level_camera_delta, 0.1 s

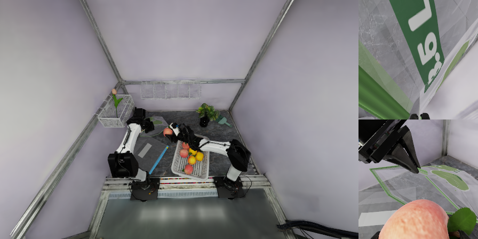R -77 660 420, -85 22 47, 50 9 86, 67. L -214 677 486, 24 84 48, -36 -38 85, 1. Camera 884, 0 77 64, 100 0 0

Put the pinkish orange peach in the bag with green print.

R496487500504501506485 L500500500500500500499
